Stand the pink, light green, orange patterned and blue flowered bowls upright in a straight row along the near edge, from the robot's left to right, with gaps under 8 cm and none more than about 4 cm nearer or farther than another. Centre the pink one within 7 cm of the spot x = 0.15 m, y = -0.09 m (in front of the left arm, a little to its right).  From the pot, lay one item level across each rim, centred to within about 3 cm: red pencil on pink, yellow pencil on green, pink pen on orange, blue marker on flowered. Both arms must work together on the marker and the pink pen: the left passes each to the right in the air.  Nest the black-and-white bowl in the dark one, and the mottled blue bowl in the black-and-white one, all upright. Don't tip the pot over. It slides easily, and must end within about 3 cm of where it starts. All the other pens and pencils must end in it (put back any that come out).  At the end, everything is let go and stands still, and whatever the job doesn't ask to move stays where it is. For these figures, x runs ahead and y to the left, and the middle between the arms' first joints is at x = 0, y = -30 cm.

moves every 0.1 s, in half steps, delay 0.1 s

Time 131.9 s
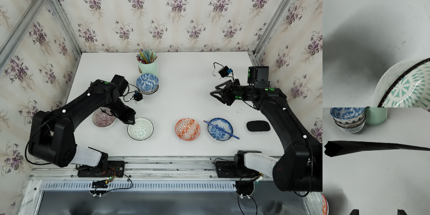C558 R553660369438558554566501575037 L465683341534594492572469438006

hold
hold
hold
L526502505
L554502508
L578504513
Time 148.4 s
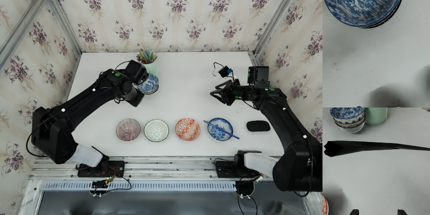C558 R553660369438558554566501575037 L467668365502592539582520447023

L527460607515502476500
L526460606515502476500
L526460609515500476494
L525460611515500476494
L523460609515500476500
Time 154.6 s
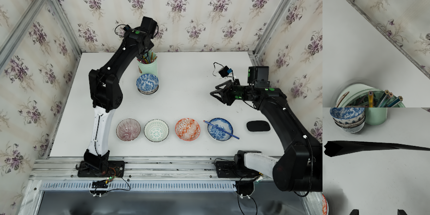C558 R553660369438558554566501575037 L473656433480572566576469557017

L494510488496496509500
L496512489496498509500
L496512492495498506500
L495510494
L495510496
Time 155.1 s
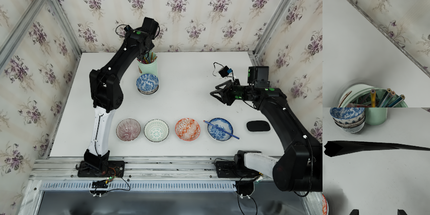C558 R553660369438558554566501575037 L473656432477572565576472558017

L498508499
L500506500
hold
hold
hold
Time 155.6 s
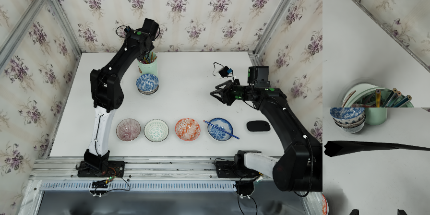C558 R553660369438558554566501575037 L473658432475573564576474559017

L504510505501500498495
L506522509501500498495
L510532513
L512536514
L512526514
L510516510
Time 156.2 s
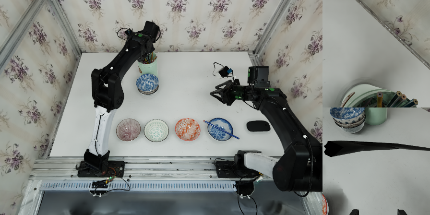C558 R553660369438558554566501575037 L473662432475573563576475560013

L508506509
L507504508
L507506508
L507512508
L506518509
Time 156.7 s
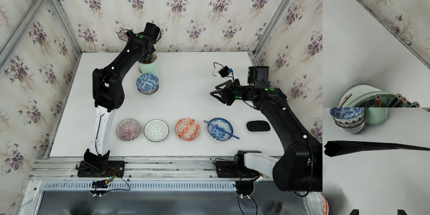C558 R553660369438558554566501575037 L474664433475573564576474559013

L506518509
L506520509
L506518509
L506520509
L506518509
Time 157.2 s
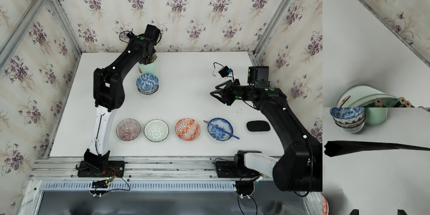C558 R553660369438558554566501575037 L474667434475573564576474559013

L506512509
L504508508
L504504505
L504500505
L504500505
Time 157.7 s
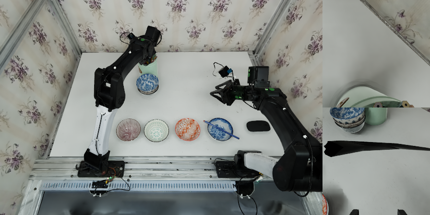C558 R553660369438558554566501575037 L474668435475573564576474560013

L502500504
hold
hold
hold
hold
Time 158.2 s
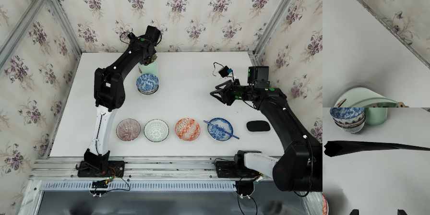C558 R553660369438558554566501575037 L475668435476572565576473559013

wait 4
L501500498500500500487
L501502498500500500487
L501502498500500500495
L500502497500500500495
L500502497500500500495
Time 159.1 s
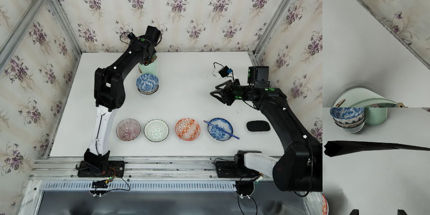C558 R553660369438558554566501575037 L475668436476572565576472559005

L500502497
L499502494
L499502494
L499502494
L499502494
L499502494
L499502494
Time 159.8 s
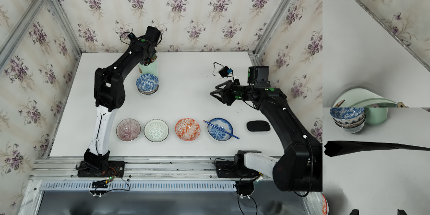C558 R553660369438558554566501575037 L475668436476571566576471559005

L499502494
L499480494501502508495
L499458494504504518495
L499438494508506523495
L498418496512506531495
L494400505518508526495
L490384513523510522495
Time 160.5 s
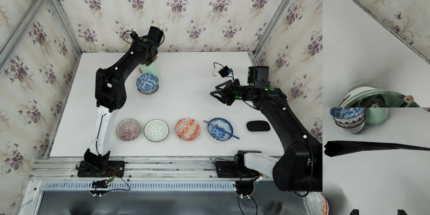C558 R553660369438558554566501575037 L476666434471570566580480557005

L476376519526520509495
L465356524530530497495
L457338528533538482495
L461356533531530481495
L463366537529532477495
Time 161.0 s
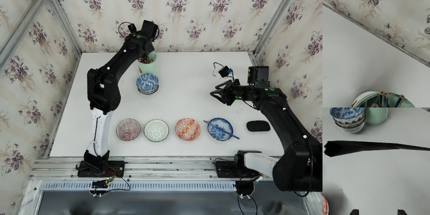C558 R553660369438558554566501575037 L471654434479566572588481544005

L471388536525538473495
L469392535524544468495
L457384535526544462495
L453374533529542457495
L457370531533542455495
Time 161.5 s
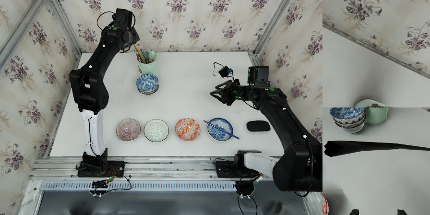C558 R553660369438558554566501575037 L460645439504566575589464527005

L462364531536540455495
L465368531537538453495
L469378532537538450495
L484410511523536455495
L498440489511532458495
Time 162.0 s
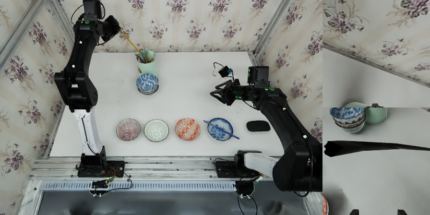C558 R553660369438558554566501575037 L448632443533553578578438509005

L522458457497526473495
L539462434492522484495
L545466416486516492495
L531448431495510496495
L536438427498510499495
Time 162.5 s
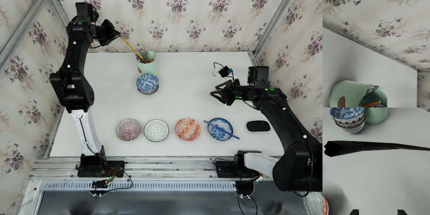C558 R553660369438558554566501575037 L449636435548558566570429512005

L536446425496510499495
L537460413489510502495
L529462434494508501495
L529466434493508502495
L527474430490506503495
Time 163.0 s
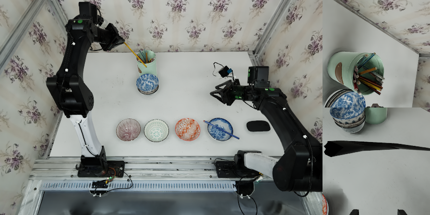C558 R553660369438558554566501575037 L456634421551566555570431518005

L531480418486506505495
L524472438493506502495
L524472438493506502495
L522480437492504504495
L527490423488504503495
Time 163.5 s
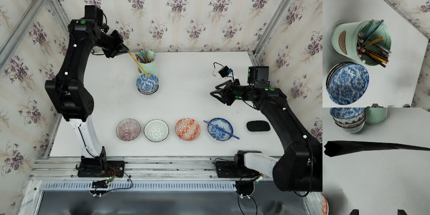C558 R553660369438558554566501575037 L461637408551575542573436525005

L521482441493504502495
L522484444494502501495
L520490443492502501495
L527502430486502502495
L523488449494502501495
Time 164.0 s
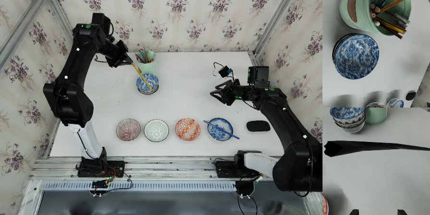C558 R553660369438558554566501575037 L466643394550582528576443532005

L521492451494502501495
L521498448493502500495
L526510435487502500495
L522498454493502500495
L521500455496500499495
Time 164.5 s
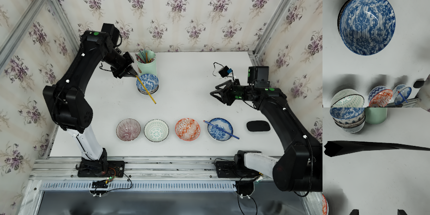C558 R553660369438558554566501575037 L472649381549586514578450537005

L521504455494500498495
L527516440490502500495
L523500462
L523502465497500498495
L524508461494500498495
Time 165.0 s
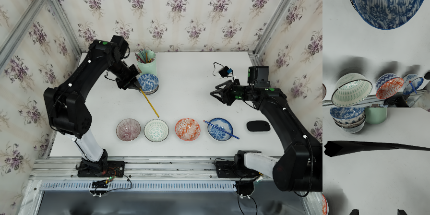C558 R553660369438558554566501575037 L476656370546589501581457541005

L528518449488502499495
L525506463495500496495
L525506466495500496495
L526508465495500494495
L531512458492500494495
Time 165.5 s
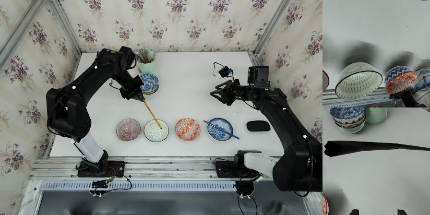C558 R553660369438558554566501575037 L479664359543589489583465544005

L531508465493500492495
L526506482499498492495
L522504494503498490495
L520502500504498491495
L519498504507498490495
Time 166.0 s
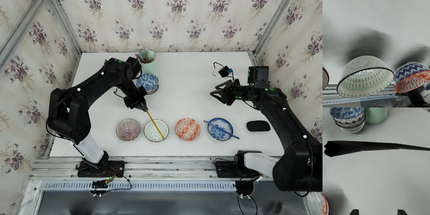C558 R553660369438558554566501575037 L482671351541589481584471546005

L520494507507498490495
L518494506507498490495
L517490508507498490495
L518492506507500490495
L518490506507500490495
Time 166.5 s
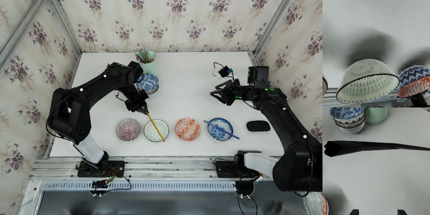C558 R553660369438558554566501575037 L482675350541589480584472546005

L517486508507500490495
L514482511507498490495
L513478512507498490495
L514478511507498490495
L513478510507498490495
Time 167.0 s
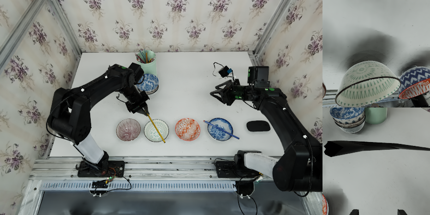C558 R553660369438558554566501575037 L483677349541589479584472546005

L513478510507498490495
L511480508506500492495
L508484509505500494495
L505490506
L504492508
